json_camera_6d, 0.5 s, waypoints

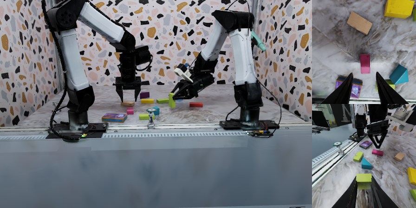R 75 -33 1098, -85 44 -31, -45 -26 85, 28. L -114 -23 1087, -2 86 52, 99 -3 10, 50. Camera 347, 0 -96 -28
{"right": {"position": [0.075, -0.033, 1.098], "rotation": [-0.290, -0.861, -0.418, -0.449, -0.264, 0.854], "gripper": 0.028}, "left": {"position": [-0.114, -0.023, 1.087], "rotation": [-0.105, -0.517, 0.850, 0.994, -0.035, 0.102], "gripper": 0.050}}

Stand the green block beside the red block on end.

{"right": {"position": [0.073, -0.032, 1.098], "rotation": [-0.267, -0.883, -0.387, -0.449, -0.241, 0.861], "gripper": 0.000}, "left": {"position": [-0.114, -0.022, 1.087], "rotation": [-0.105, -0.516, 0.850, 0.994, -0.034, 0.102], "gripper": 0.050}}
